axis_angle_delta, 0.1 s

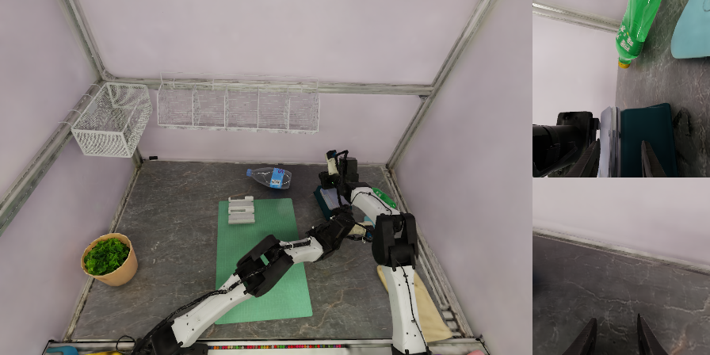R 672 -150 65, 77 28 -57, 35 -94 0, 37. L 497 -217 63, 87 -42 -25, -31 -8 -95, 35. Camera -95 85 881, 66 1 -75, 7 -100 6

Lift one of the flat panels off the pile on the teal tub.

right position: -1.3 -0.6 -0.1; rotation: -0.27 -0.46 -0.84 0.1; gripper: 3.6
left gripper: 1.9
